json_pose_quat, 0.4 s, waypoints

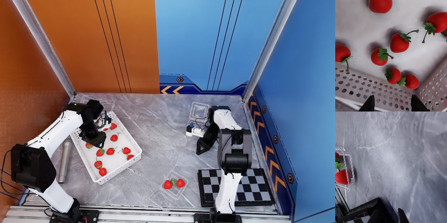R 300 -243 79, -31 38 -87, 74 -47 -47, 22. L 292 247 138, -3 1 -100, -41 -91 0, 44. Camera -141 -108 920, 64 3 -77, 3 -100 -1
{"right": {"position": [0.300, -0.243, 0.079], "rotation": [0.248, -0.857, -0.449, 0.049], "gripper": 0.022}, "left": {"position": [0.292, 0.247, 0.138], "rotation": [0.001, -0.977, 0.212, 0.015], "gripper": 0.044}}

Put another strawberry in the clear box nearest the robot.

{"right": {"position": [0.300, -0.244, 0.079]}, "left": {"position": [0.306, 0.270, 0.100], "rotation": [0.001, -0.965, 0.261, 0.006], "gripper": 0.043}}
